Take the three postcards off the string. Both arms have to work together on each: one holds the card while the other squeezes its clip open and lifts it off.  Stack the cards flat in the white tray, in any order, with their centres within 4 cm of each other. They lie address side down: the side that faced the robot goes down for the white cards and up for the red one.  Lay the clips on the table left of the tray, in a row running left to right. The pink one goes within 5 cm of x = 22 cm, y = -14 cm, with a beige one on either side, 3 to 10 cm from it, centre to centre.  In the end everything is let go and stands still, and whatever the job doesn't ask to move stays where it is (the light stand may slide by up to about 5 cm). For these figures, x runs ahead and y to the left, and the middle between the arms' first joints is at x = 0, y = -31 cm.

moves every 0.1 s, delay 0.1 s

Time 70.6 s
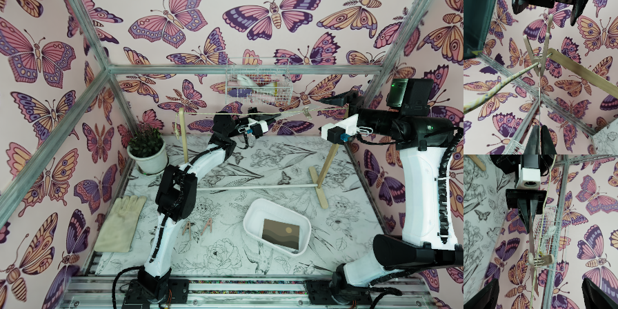C550 R564599374430535562484407533080 L544618395595470505529583453001

R488507523 L500502500
R486504520 L500502500
R484502518503501501500 L500502500
R487502517503502501482 L500502500
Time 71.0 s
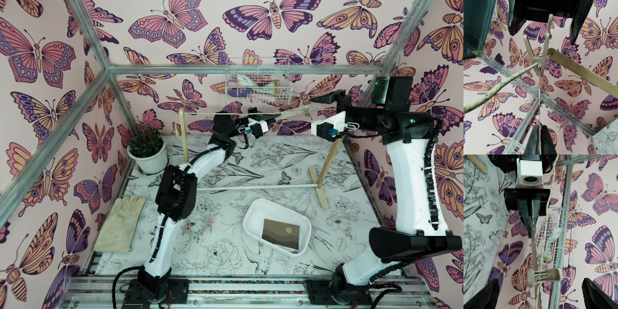C550 R560603379429536560484408536080 L544618395595470505529583453001

R491505517501502500482 L500502500
R497503512501502500470 L500502500
R499502509501502500479
R501503505502501500469
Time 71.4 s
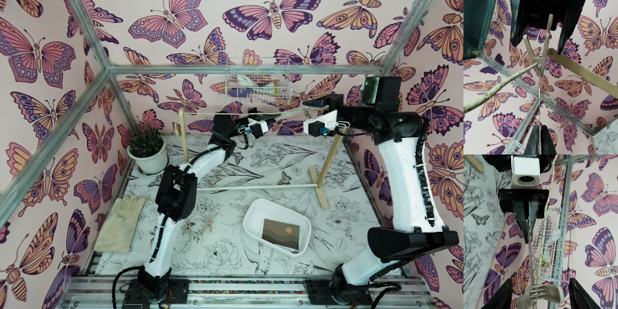C550 R557604382429536561484408536048 L543618395595469505529583453001

R501506503501501500479
R501506501501500500481
R501500501502500500490 L503499497
R501499501501501500494 L505494492503502499500
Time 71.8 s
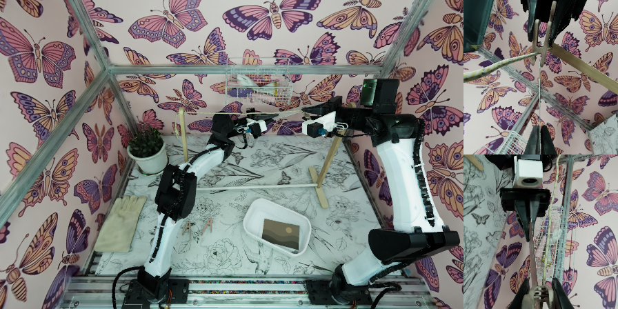C550 R557606383430536561484408536019 L542621398595471509529582450001

R501499501 L503487489505502498500
R501499501 L501483489506502498500
R502499501 L500483489506502498500
R502498498502502505507 L500483490506501498500
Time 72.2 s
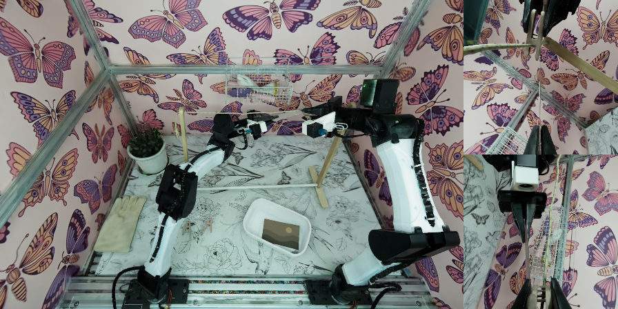C550 R557606383430536561484408536018 L543623398596473508528581449001

R502497495502503509500 L500484491505501498500
R502495491501503508500 L499485493504500498500
R500493491500502506500 L498486495504500498500
R502492490500500504500 L497487497503499498500
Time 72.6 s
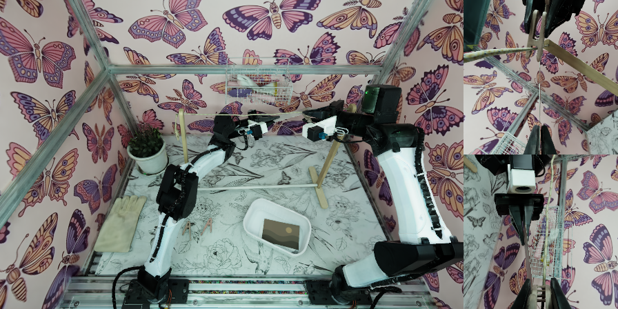C550 R557606380429531564490407535018 L544622397596472507528582450001

R504491487 L497489497
R504490485 L498492498
R504492488 L498495499
R504495489
